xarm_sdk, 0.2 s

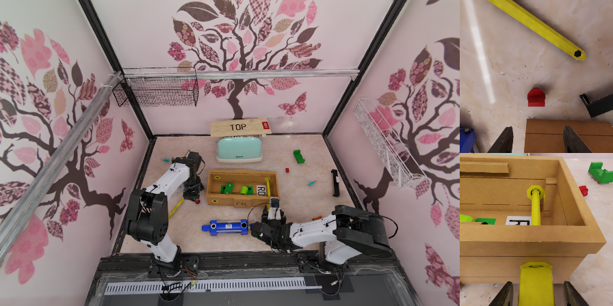R 216 -120 58, 91 -8 -41, -8 -100 4, 45. L 281 237 81, 0 -1 -100, 100 0 0, 45. Camera -128 71 888, 64 -1 -77, -2 -100 -1
right.set_servo_cartesian([216.2, -119.8, 57.9, 174.8, -65.8, 0.4])
right.set_gripper_position(421)
left.set_servo_cartesian([281.3, 236.8, 81.3, -180.0, 0.3, 90.2])
left.set_gripper_position(415)

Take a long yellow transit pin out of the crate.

right.set_servo_cartesian([217.9, -116.6, 55.1, 176.0, -64.1, -0.1])
right.set_gripper_position(427)
left.set_servo_cartesian([281.3, 236.7, 81.4, -180.0, 0.3, 90.2])
left.set_gripper_position(422)
